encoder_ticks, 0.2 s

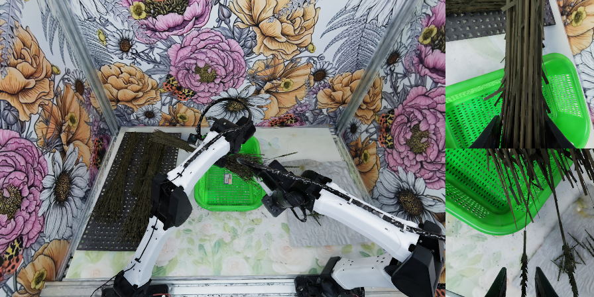R joints 43 75 64 -60 15 5, 234 -145 166, 41 3 -91, 54 -82 22, 31. L joints -42 136 144 -88 -34 -111, 421 53 186, 48 32 -82, 86 -37 36, 46. Camera -134 60 865, 65 -5 -76, -6 -100 2
2536,2901,2775,1370,2216,2102,31,1571,3600,3687,1041,1665,784,46

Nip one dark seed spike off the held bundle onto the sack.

2536,2901,2775,1370,2217,2102,0,1571,3600,3687,1041,1665,786,3
